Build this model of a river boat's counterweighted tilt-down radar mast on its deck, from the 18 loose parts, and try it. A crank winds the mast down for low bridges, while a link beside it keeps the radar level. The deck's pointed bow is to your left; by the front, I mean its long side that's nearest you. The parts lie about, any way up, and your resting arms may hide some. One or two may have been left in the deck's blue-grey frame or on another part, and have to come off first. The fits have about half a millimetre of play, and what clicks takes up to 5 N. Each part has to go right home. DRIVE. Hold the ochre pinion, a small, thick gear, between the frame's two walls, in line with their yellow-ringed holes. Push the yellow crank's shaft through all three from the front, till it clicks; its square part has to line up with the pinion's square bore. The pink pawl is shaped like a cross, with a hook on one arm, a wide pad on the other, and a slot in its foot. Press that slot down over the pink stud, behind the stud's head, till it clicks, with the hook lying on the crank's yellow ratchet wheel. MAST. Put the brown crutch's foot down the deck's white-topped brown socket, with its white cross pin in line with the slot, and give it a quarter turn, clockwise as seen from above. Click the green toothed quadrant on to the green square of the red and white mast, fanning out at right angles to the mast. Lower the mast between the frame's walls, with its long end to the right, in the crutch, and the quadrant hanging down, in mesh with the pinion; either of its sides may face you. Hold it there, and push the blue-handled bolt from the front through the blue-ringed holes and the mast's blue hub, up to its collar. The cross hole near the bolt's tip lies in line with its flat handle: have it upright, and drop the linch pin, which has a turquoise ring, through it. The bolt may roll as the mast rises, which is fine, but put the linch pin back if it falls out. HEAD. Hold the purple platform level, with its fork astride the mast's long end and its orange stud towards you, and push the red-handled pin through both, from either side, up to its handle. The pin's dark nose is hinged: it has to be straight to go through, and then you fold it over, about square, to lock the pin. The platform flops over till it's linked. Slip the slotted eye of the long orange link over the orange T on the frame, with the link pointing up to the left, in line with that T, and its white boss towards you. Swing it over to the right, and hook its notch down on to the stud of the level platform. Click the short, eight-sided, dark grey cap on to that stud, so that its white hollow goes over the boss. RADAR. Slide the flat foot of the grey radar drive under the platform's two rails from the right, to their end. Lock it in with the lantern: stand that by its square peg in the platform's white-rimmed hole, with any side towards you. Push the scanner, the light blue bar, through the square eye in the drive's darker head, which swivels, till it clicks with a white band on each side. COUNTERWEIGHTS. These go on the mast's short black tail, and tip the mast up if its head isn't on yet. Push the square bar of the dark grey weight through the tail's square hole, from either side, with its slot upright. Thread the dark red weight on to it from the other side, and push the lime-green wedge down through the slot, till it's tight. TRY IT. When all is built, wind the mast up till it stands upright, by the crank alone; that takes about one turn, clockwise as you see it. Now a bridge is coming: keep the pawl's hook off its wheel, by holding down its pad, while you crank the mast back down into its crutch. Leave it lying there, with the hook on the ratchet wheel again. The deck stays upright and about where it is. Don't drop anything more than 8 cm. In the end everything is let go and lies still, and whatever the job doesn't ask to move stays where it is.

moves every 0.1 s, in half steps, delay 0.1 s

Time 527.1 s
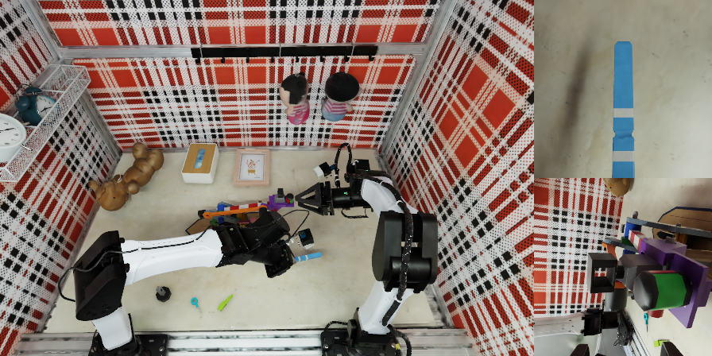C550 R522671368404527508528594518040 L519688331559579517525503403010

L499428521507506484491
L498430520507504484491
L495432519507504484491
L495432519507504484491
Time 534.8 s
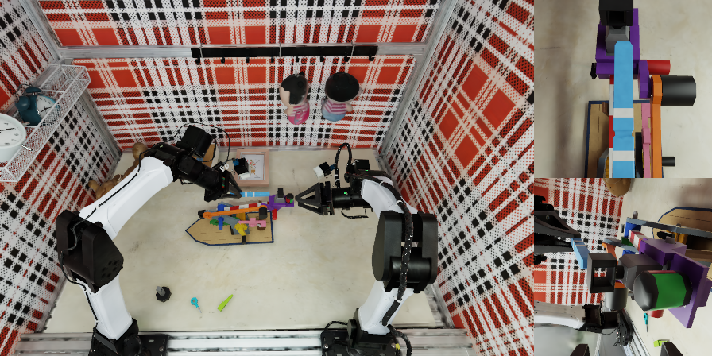C550 R522671368404527508528594518040 L482666371568573508505506400010

L525504505
L527502501
L526500500
L522500495
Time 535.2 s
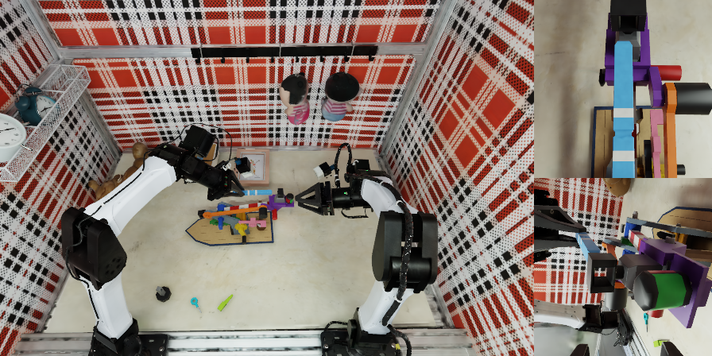C550 R522671368404527508528594518040 L484666373569572508504508400010

L516500494
L509502495
L508502494
L508502494
L508504494
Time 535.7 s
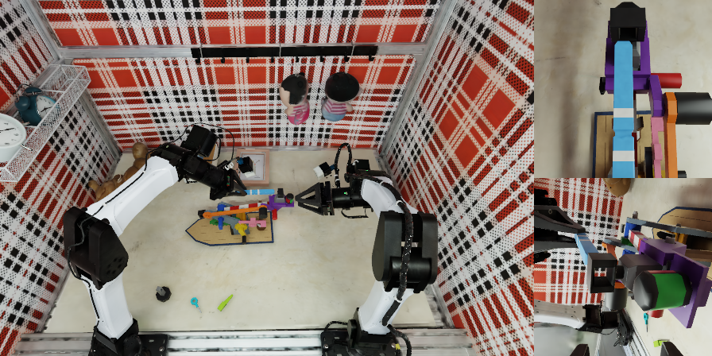C550 R522671368404527508528594518040 L485666373569572508504508400010

L506502495
L503504497
hold
hold
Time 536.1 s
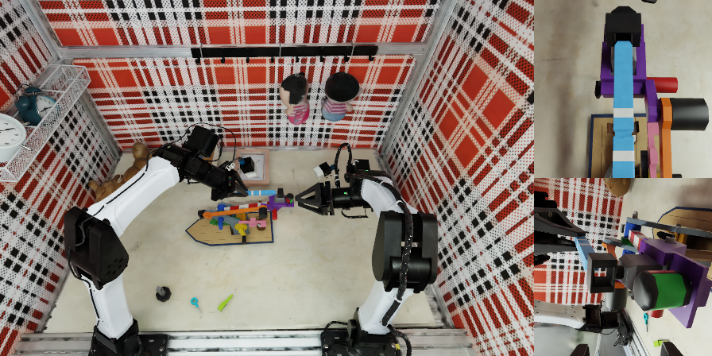C550 R522671368404527508528594518040 L486666372569572508504506400010

hold
L500502500498500504491
L501502502
L500500500498500507491
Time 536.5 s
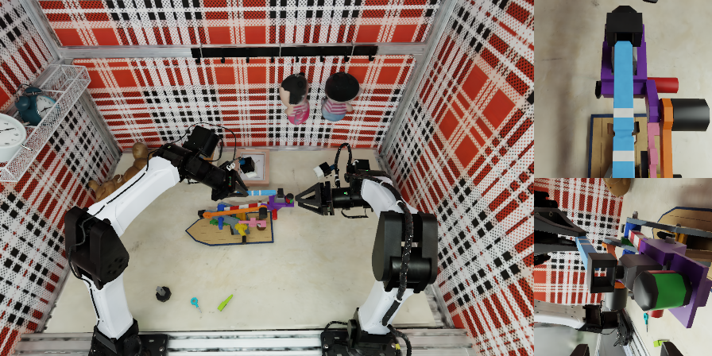C550 R522671368404527508528594518040 L487666372569572508505506400010

L497500497497500505491
L498500494497500505491
L498502494
L498504494
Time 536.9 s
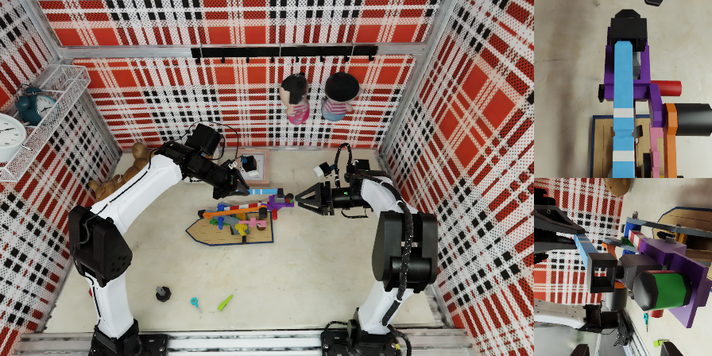C550 R522671368404527508528594518040 L487666373569572507504506400010

L499504496
L499502496
L500502497
L500500497
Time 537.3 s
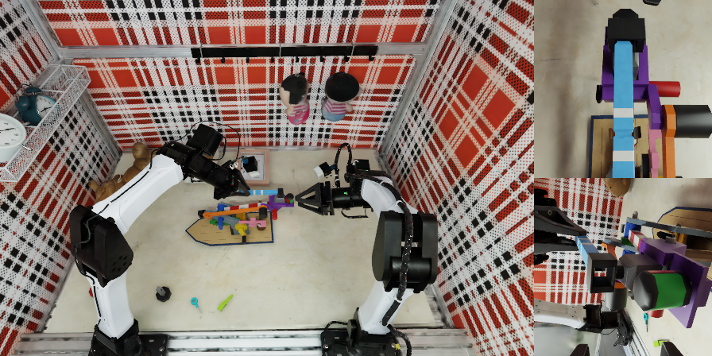C550 R522671368404527508528594518040 L488666372568573507504506400010

L500500497
L500502497
L500502497
L500502497
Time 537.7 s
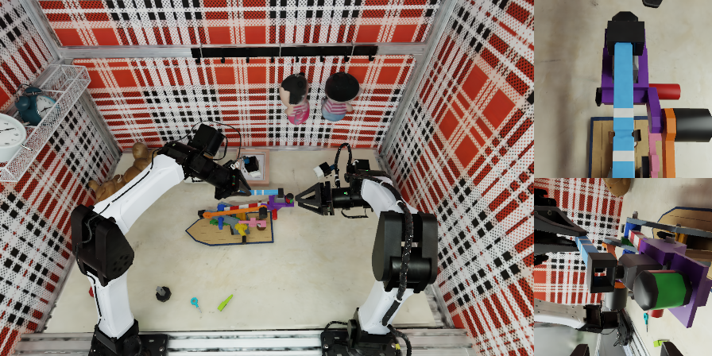C550 R522671368404527508528594518040 L488666372568573507504506400010

L500500497
L500500497
L502500499
L504500499
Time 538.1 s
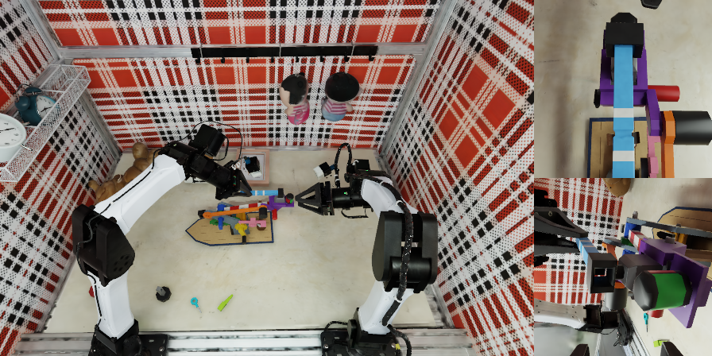C550 R522671368404527508528594518040 L489667372568573507504505400010

L504498499
L504498499
L504498499
L507500499
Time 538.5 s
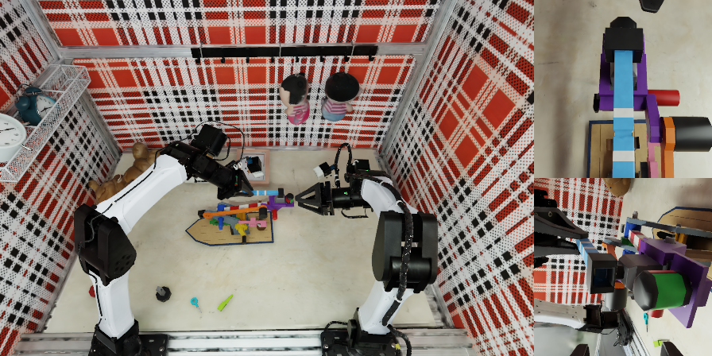C550 R522671368404527508528594518040 L490667372568573506504505400010

L510500500
L510500500
L510500500
L511498501
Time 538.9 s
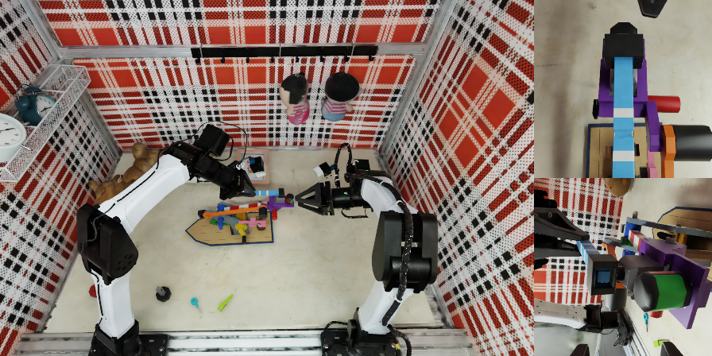C550 R522671368404527508528594518040 L492667372568573506504505400010

L511498501
L511500501
L511500501
L510498502
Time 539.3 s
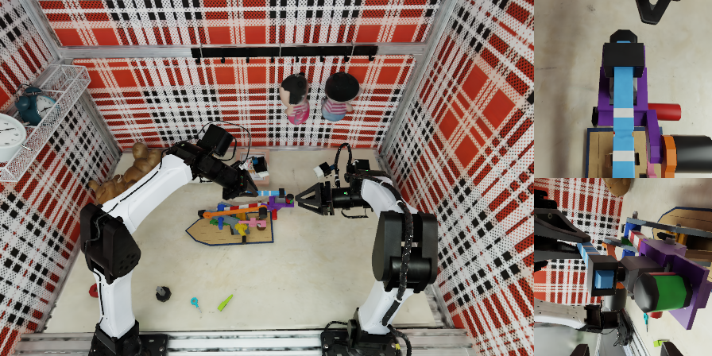C550 R522671368404527508528594518040 L494667372567574506504505400010

L510500502
L506498501
hold
hold
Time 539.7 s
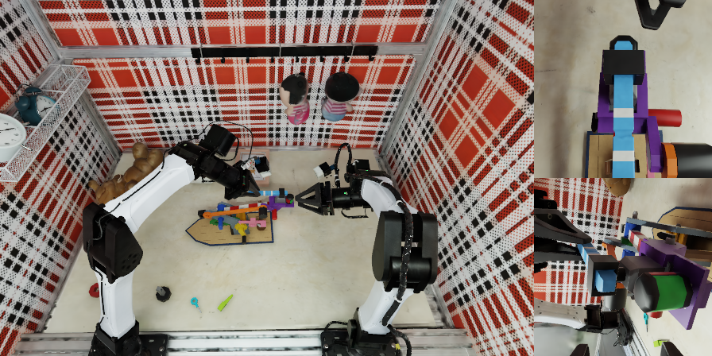C550 R522671368404527508528594518040 L495667372567574506504504400010

hold
L503498500
L506498501
L507500499
L508500501
L510500500
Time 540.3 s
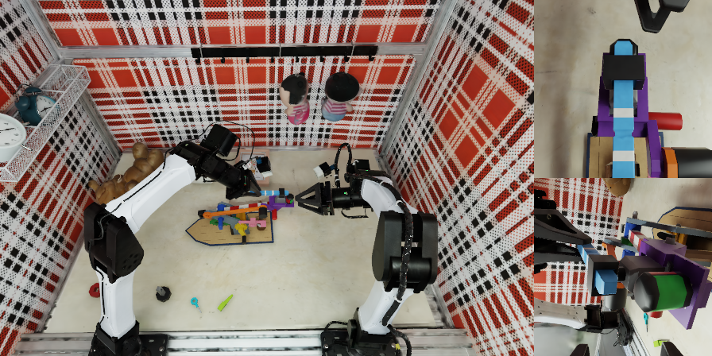C550 R522671368404527508528594518040 L496667372567574506504505400010

L513500503
L514500501
L515500503
L514500501
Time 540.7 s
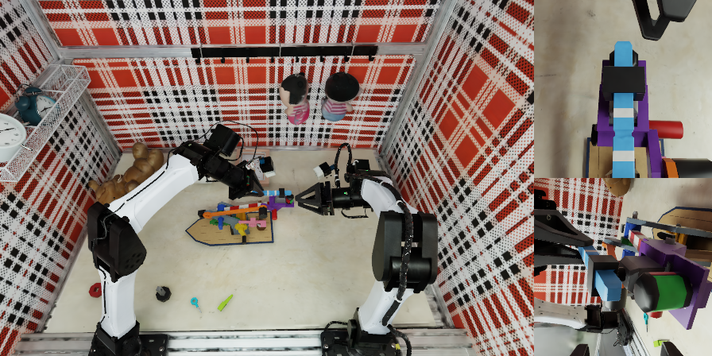C550 R522671368404527508528594518040 L498667372567574506504505400010

L514500501
L514500501
L513500503
L513500503
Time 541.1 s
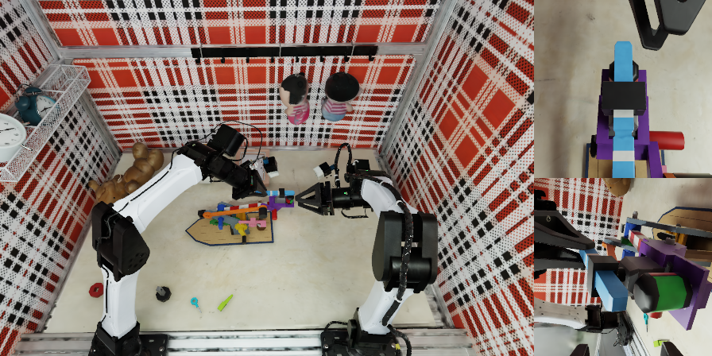C550 R522671368404527508528594518040 L500667372567574506504505400010

L511500501
L511500501
L510500502
L510500502
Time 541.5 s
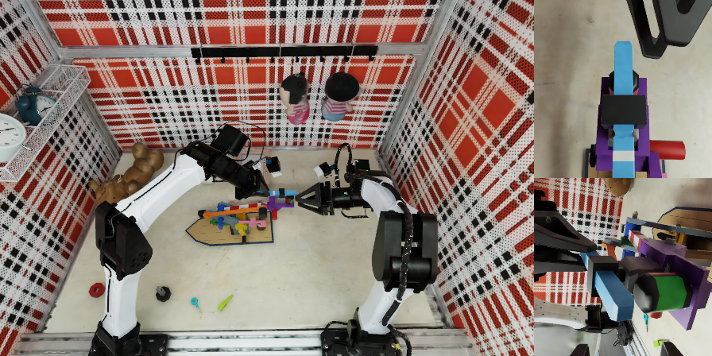C550 R522671368404527508528594518040 L502667372567574506504505400010

L507500502
L506500501
L504500502
L504500502
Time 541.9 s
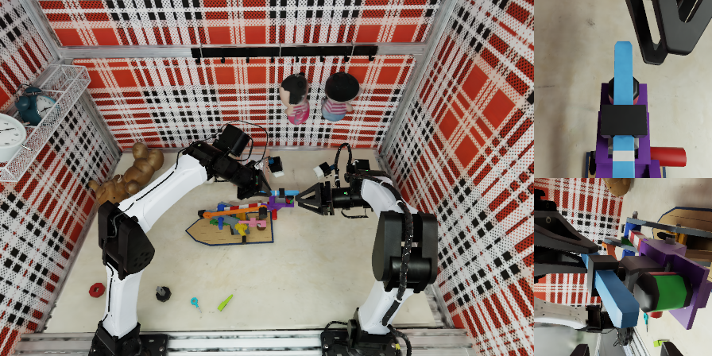C550 R522671368404527508528594518040 L503667373567574506504505400010

L504498502
L506500501
L506498501
L504500499
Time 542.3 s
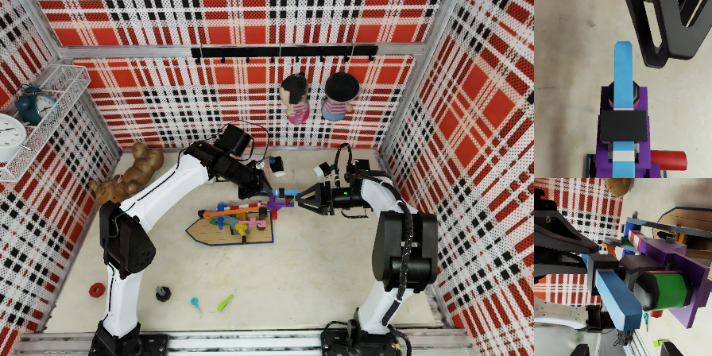C550 R522671368404527508528594518040 L504667373567574506504505400010

L503498500
hold
hold
hold
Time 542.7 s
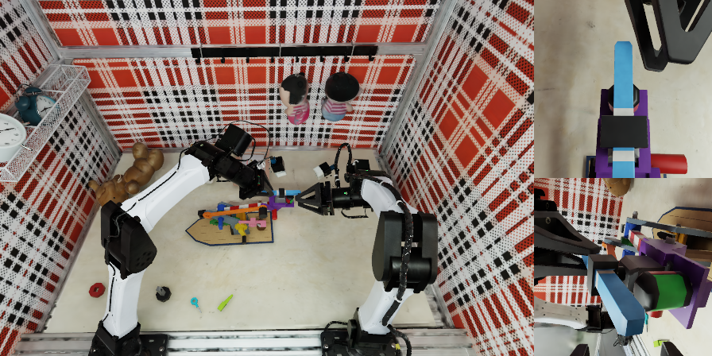C550 R522671368404527508528594518040 L505667373567574507504505400010

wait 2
L500500500500500500520
L500500500500500500520
L500500500498500501517
hold
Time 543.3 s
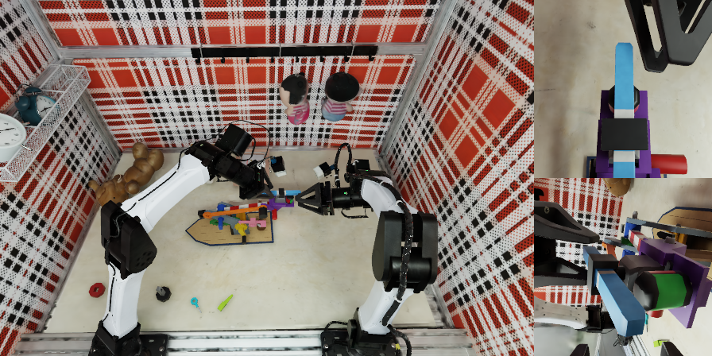C550 R522671368404527508528594518040 L505667373567574507504505400029

L499504498
L497508497
L497508497
L499508498
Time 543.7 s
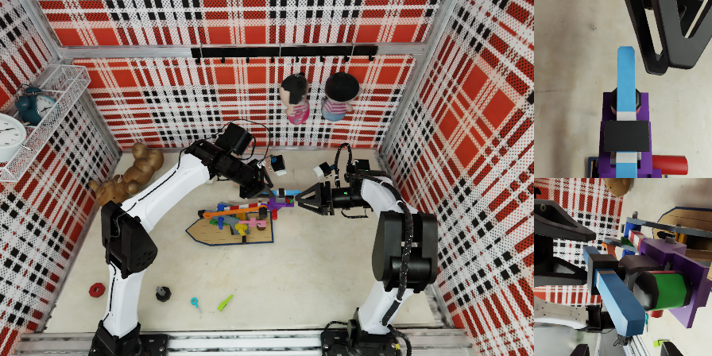C550 R522671368404527508528594518040 L505666373567574507504505400030

L499506498
hold
hold
hold
L500502500500500500471
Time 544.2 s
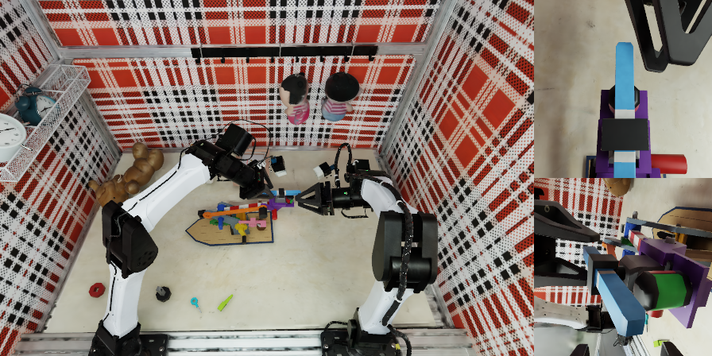C550 R522671368404527508528594518040 L505667373567574506504505400030

L500500500500500500471
L500500500500500500488
L500502500500500500491
L500500500500500500491
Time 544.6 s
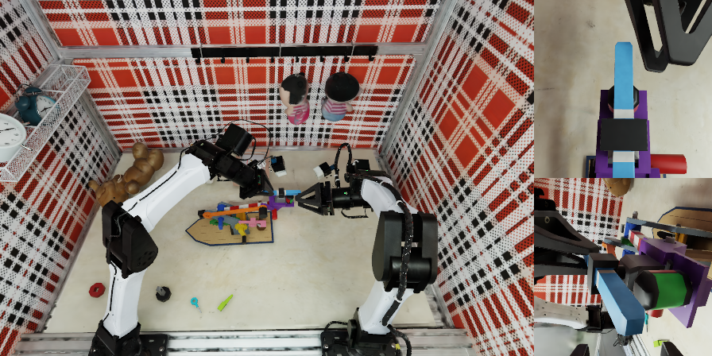C550 R522671368404527508528594518040 L505667373567574506504505400010

L500500500500500500491
L496500501
L493500504
L490500503
L488500502
L490500500
L489500499
L500500500
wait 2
L497500503
L494498505
L491496505
L493496504
L491496502
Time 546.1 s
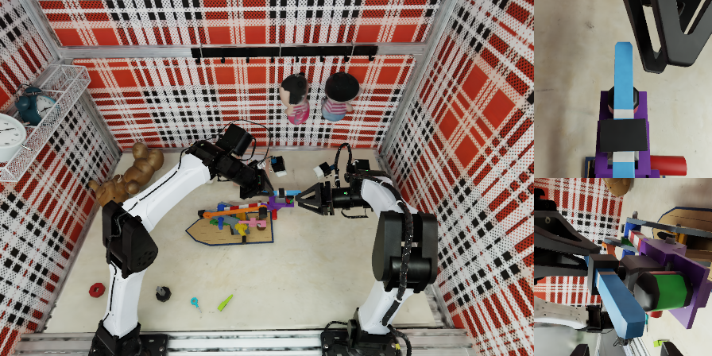C550 R522671368404527508528594518040 L505667373567574506504504400010

L490496503
L490496503
L488496502
L487496503
L487496503
L484496503
L486496502
L486496502
L486496502
L486496502
L487496500
L490498498
L493498495
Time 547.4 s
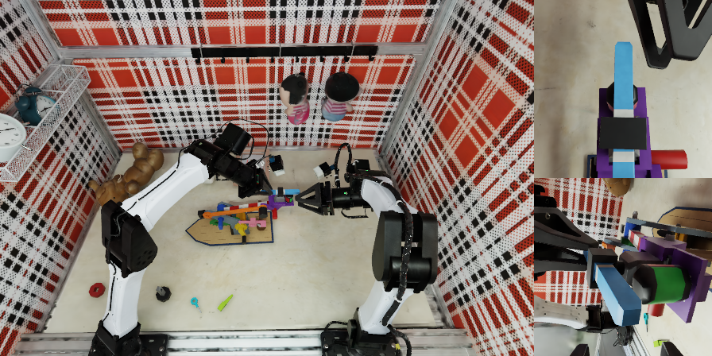C550 R522671368404527508528594518040 L504667374567574506504504400010

L495498497
L495498497
L496498498
L497498500
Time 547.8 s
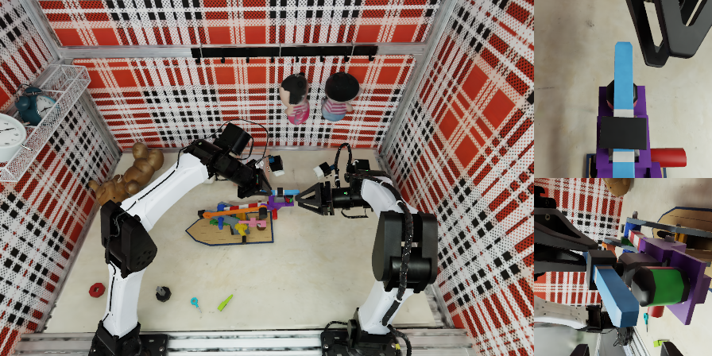C550 R522671368404527508528594518040 L503667373567574505503504400010

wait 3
L503498500
L506498498
L507498499
L509500498
L509500498500500500521
L509498498502500499521
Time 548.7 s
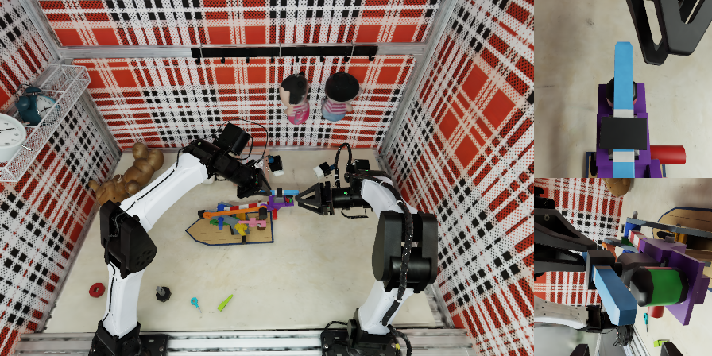C550 R522671368404527508528594518040 L503667373567574506504504400013

L509498498502500499517
L516494500
L517488502502502493500
L517486502504502492500
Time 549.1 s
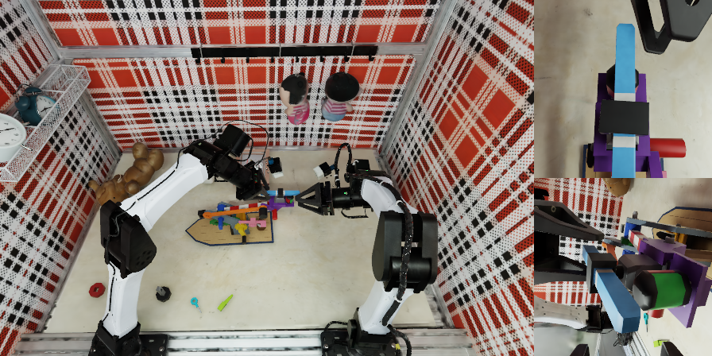C550 R522671368404527508528594518040 L502668373565576505504503400030

L514486504504502492500
L514488504502502493500
L511490501
L510492500
L507494499
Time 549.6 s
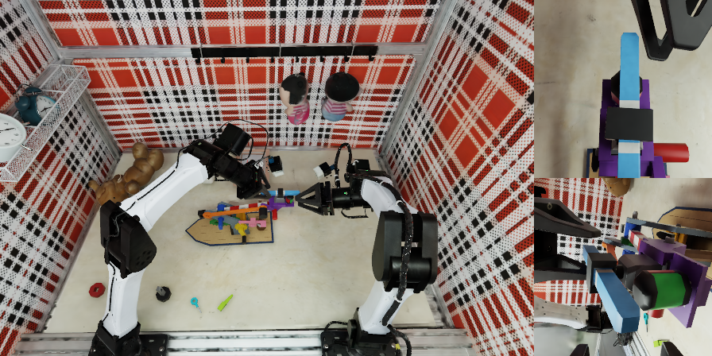C550 R522671368404527508528594518040 L503667373566575506504504400030

L506498498
L504502499
L502504499
L500506500
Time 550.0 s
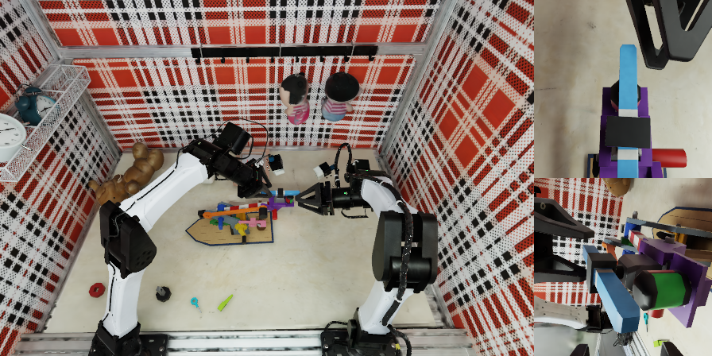C550 R522671368404527508528594518040 L504666373568573506504505400030

L498508501
L498508501
L498508501
L498508501
L498508501
L500508500
L498506501
L498506501
L498504501
hold
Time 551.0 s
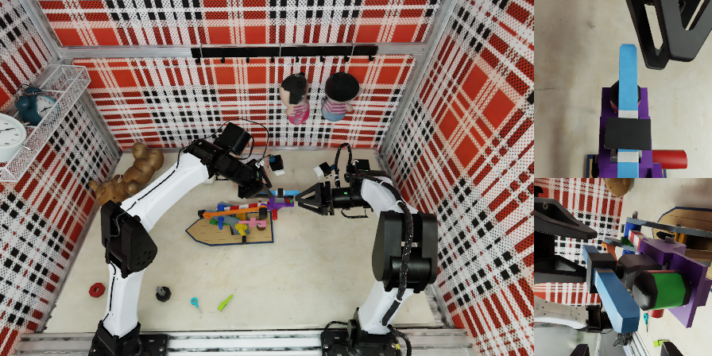C550 R522671368404527508528594518040 L504667373567574506504504400030

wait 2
L494496499
L490492500501498502500
L487488500
L486484499
L482478500
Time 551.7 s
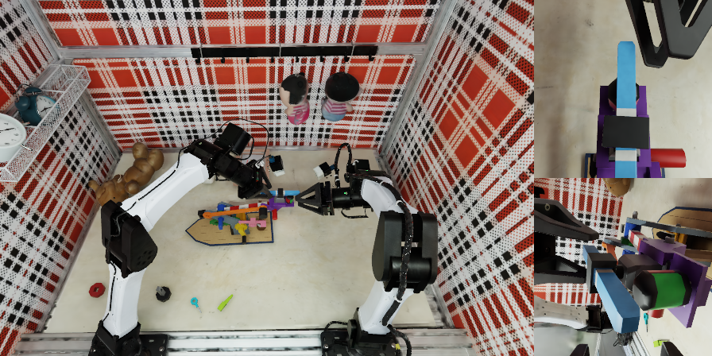C550 R522671368404527508528594518040 L503667373567574505504503400030

L480476501
L478474502
L478474502
L482476500
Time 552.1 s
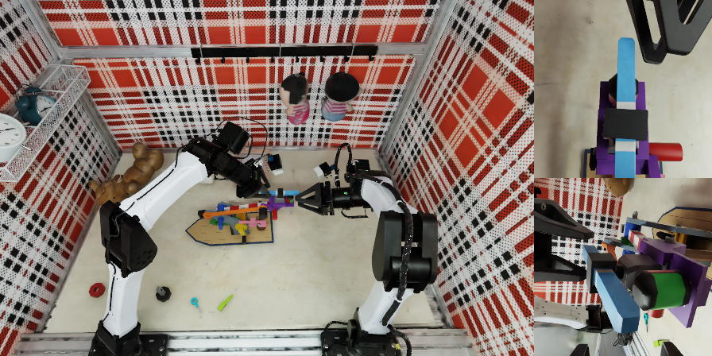C550 R522671368404527508528594518040 L502666373566575505504503400030

L486478499
L489480499
L490478498
L490478500506502498500
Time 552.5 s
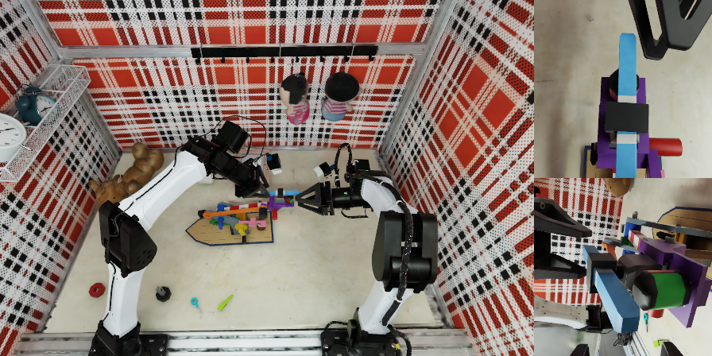C550 R522671368404527508528594518040 L502666373566575505505502400030

L490478500506502498500
L492478499505500496500
L493480498
L496482495
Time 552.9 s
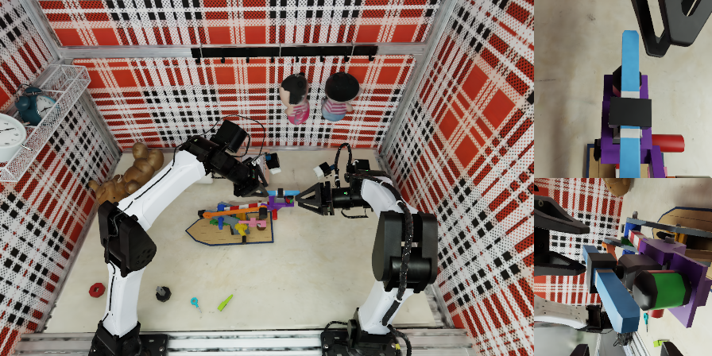C550 R522671368404527508528594518040 L501665373566575505505503400030

L499490496
hold
L500510500
L501512502
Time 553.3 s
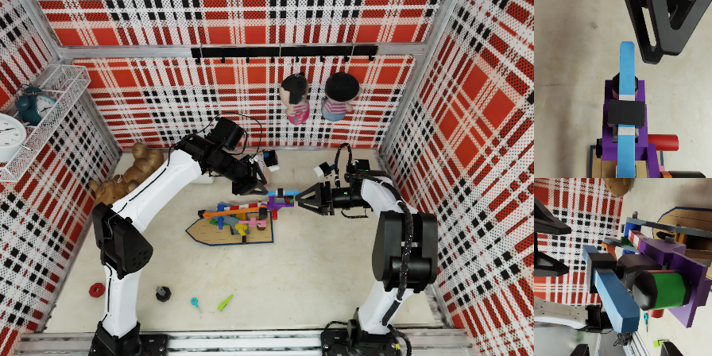C550 R522671368404527508528594518040 L500662373567574506504504400030

L503508503
L503504503
L503504503
L501504502
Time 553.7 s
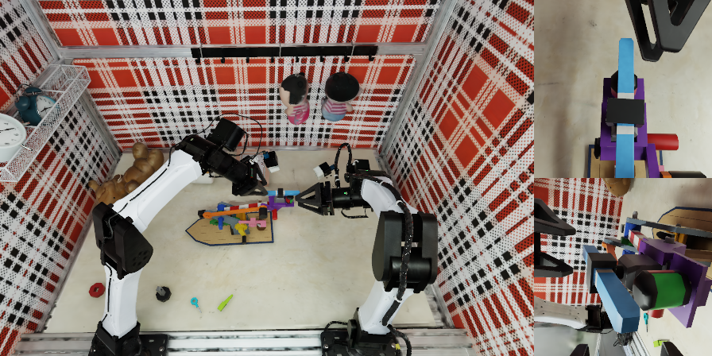C550 R522671368404527508528594518040 L500662373567574506504504400030

L501504502
L501504502
L500504500
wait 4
R502498493503502500490 L494496499
R504498489506502498490 L490490500
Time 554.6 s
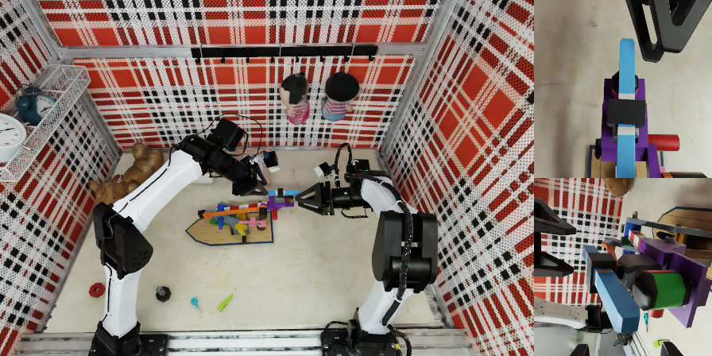C550 R522671368404527508528594518039 L500662373567574506504505400030

R505498481510502497494 L483484498
R505490475515502496500 L479478497
R501490470518500493500 L478472495
R499494470519500492500 L478464492
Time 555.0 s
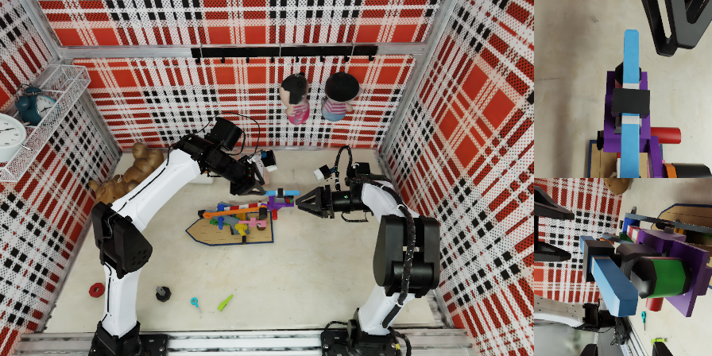C550 R522671365404528509529593521031 L498662373567574506506503400030

R497500471521500491500 L475466489499498498500
R498504473521500488500 L474468488496496498500
R497506474521498488500 L470470486490492498500
R495506475521498488500 L468470483487490497500
